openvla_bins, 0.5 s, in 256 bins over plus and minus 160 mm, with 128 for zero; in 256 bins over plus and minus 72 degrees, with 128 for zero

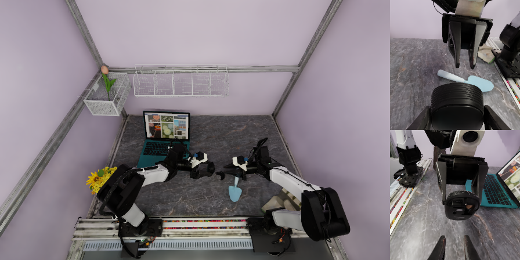R 156 198 793, -96 14 22, 2 -81 58, 23. L 67 192 809, 96 17 21, 1 76 -65, 58. Camera 900, 0 -63 -78

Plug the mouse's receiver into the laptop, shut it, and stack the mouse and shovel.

113 124 128 126 127 127 65 128 128 128 128 128 128 51
